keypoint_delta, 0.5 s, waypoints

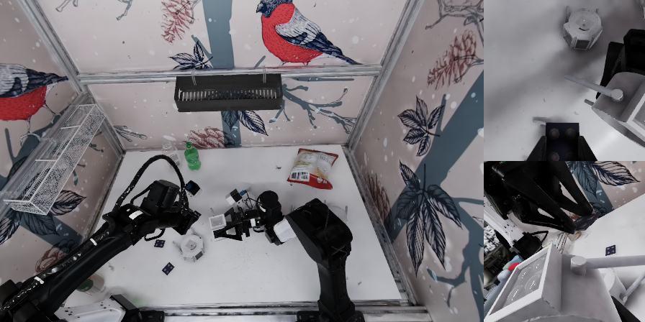R -95 750 353, -97 1 -25, -20 59 78, 78. L -182 710 377, 38 80 46, 80 -4 -60, 27. Camera 895, -2 76 65, 100 3 0

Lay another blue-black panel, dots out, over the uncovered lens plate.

R500500500498507509502493491 L529453502529490458562487475
